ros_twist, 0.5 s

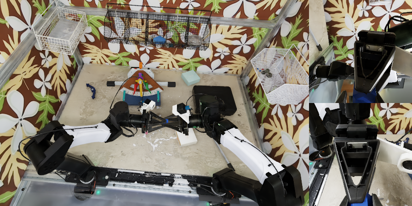R 197 -40 231, 1 96 -27, 100 -1 0, 27. L 193 -24 226, 0 -100 -1, 2 -1 100, 33. Camera -158 2 876, 57 2 -82, 8 -100 3

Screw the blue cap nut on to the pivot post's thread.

right_twist: {linear: {x: 0.001, y: 0.000, z: 0.000}, angular: {x: 0.00, y: 0.00, z: -0.01}}
right_gripper: {position: 0.000}
left_twist: {linear: {x: 0.000, y: -0.001, z: 0.001}, angular: {x: 0.00, y: 0.00, z: 0.00}}
left_gripper: {position: 0.034}
